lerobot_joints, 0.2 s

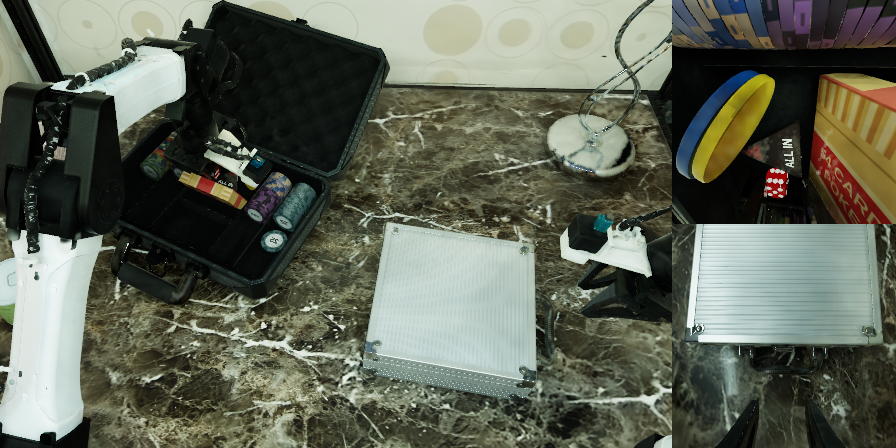R joints -18 86 57 -67 -31 -102, 238 -293 108, 7 53 -85, 99 -15 -1, 36. L joints -12 136 114 -58 -2 107, 498 226 32, 17 1 -98, -88 45 -15, 28. Camera -130 0 719, 61 3 -79, 4 -100 0
{"right_j1.pos": -17.7, "right_j2.pos": 86.3, "right_j3.pos": 57.2, "right_j4.pos": -67.4, "right_j5.pos": -30.8, "right_j6.pos": -102.1, "right_grip.pos": 38, "left_j1.pos": -11.8, "left_j2.pos": 136.5, "left_j3.pos": 114.1, "left_j4.pos": -57.6, "left_j5.pos": -1.9, "left_j6.pos": 107.0, "left_grip.pos": 29}

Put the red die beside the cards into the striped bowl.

{"right_j1.pos": -17.7, "right_j2.pos": 86.3, "right_j3.pos": 57.2, "right_j4.pos": -67.4, "right_j5.pos": -30.8, "right_j6.pos": -102.1, "right_grip.pos": 38, "left_j1.pos": -11.9, "left_j2.pos": 138.5, "left_j3.pos": 116.0, "left_j4.pos": -57.0, "left_j5.pos": -2.9, "left_j6.pos": 106.7, "left_grip.pos": 29}
